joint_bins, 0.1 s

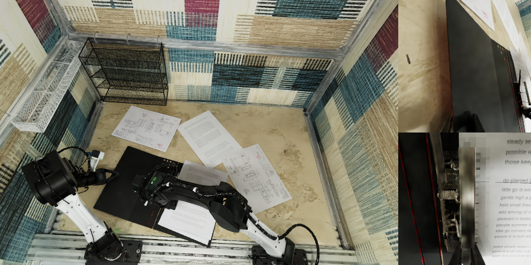R joints 71 140 118 -69 10 85, 187 125 21, 14 -7 -99, -27 -96 3, 8. L joints 42 118 58 -48 60 54, 296 374 24, 45 -75 -49, -25 -63 73, 18. Camera -110 11 967, 57 0 -82, 4 -100 3

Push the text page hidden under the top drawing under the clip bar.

128 128 129 127 128 128 0 128 128 128 128 128 128 37
